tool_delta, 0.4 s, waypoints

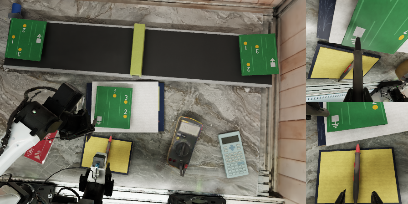R -177 879 -112, 6 78 62, 98 7 -18, 32. L -217 856 7, 37 91 -18, 89 -29 35, 12. Camera 981, -1 99 11, 100 1 0

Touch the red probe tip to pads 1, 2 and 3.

R497505504489502497501 L500504503500497501488
